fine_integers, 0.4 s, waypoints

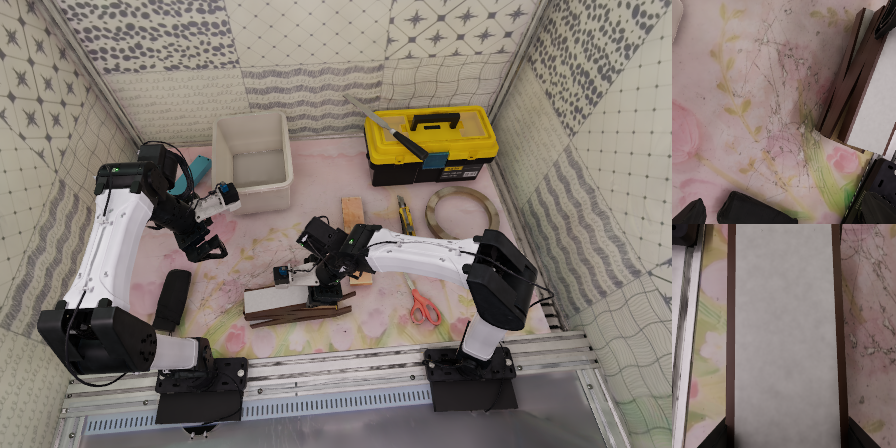R 154 57 112, -7 47 -88, 99 12 -1, 60. L 239 255 232, 10 -35 -93, -88 -47 8, 92. Camera -158 9 920, 52 -2 -85, -4 -100 0
15397,5749,11175,-18140,-20442,-4402,6003,23886,25503,23159,24649,-14597,3892,9240

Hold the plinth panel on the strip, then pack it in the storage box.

15597,4916,14761,-17801,-20666,-5111,1886,24017,19240,21197,23655,-13266,3697,5962
